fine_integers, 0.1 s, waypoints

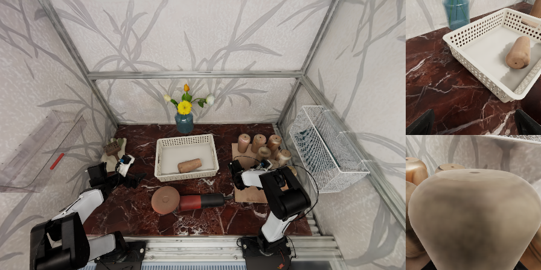R 295 -382 95, 34 -91 -25, -92 -37 12, 59. L 328 274 127, 68 -55 -48, -62 -78 1, 95. Camera -91 -45 878, 64 -1 -76, -4 -100 -1
29451,-38163,9470,17266,-10527,12269,5924,32811,27389,12683,23030,-7944,13638,9454

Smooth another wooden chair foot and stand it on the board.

31014,-38672,10804,16010,-11297,13524,1918,32880,27436,12792,23112,-7901,13558,9480
